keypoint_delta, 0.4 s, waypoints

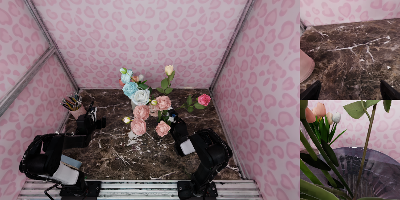R 80 713 505, -38 -4 92, 92 0 38, 71. L -356 797 526, 1 45 89, 100 6 -5, 92. Camera 885, -1 76 65, 100 1 0

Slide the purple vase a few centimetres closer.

R498502503528496510464496486
